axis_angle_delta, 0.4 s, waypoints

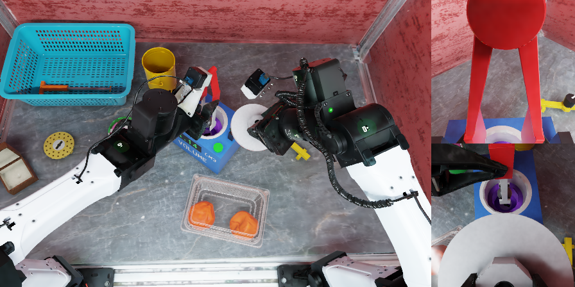R 296 -125 288, 40 45 -80, 75 -66 0, 36. L 375 -19 256, 72 -61 -34, -64 -76 1, 40. Camera 13 2 851, 39 -6 -92, -2 -100 6

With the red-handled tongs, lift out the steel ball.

right position: 0.6 -1.3 -0.5; rotation: 0.01 -0.35 -0.94 2.7; gripper: 2.6
left position: 0.0 0.1 0.2; rotation: 0.70 0.71 0.00 1.1; gripper: 3.5
